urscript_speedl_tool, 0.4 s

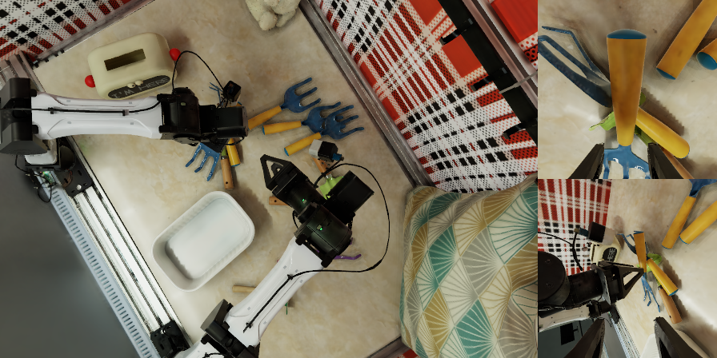R 6 707 75, -57 49 66, 44 86 -26, 42. L -125 819 169, 9 99 14, 84 0 -54, 36. Camera 892, 0 100 6, 100 0 0

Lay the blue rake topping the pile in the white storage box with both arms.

speedl(in_tool([0.001, 0.001, 0.000, 0.00, 0.00, 0.00]), a=5) # right
rq_move(133) # right
speedl(in_tool([-0.002, 0.000, 0.030, 0.00, 0.00, 0.00]), a=5) # left
rq_move(152) # left
